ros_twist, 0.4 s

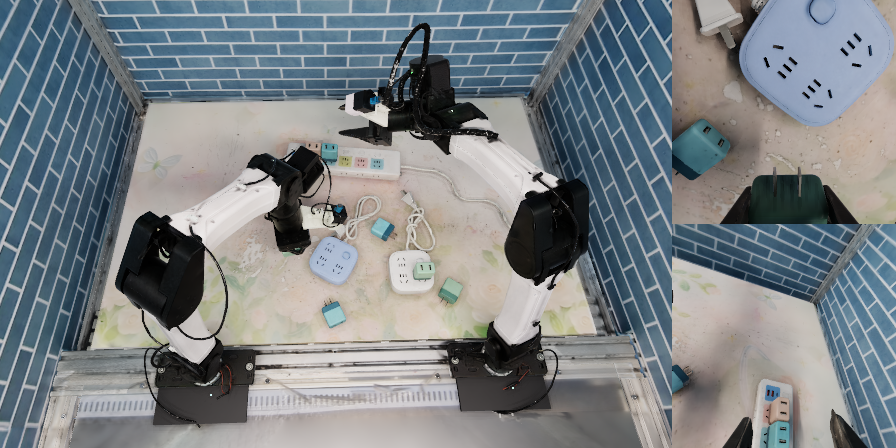R 436 1 267, 26 90 -35, 89 -8 44, 47. L 246 113 93, -6 -10 -99, -98 -19 7, 40. Camera -131 50 901, 46 -3 -89, -3 -100 1

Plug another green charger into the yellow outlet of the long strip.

right_twist: {linear: {x: -0.111, y: -0.056, z: 0.030}, angular: {x: -0.20, y: -0.26, z: 0.01}}
right_gripper: {position: 0.047}
left_twist: {linear: {x: -0.001, y: -0.048, z: 0.019}, angular: {x: -0.06, y: 0.21, z: 0.41}}
left_gripper: {position: 0.000}
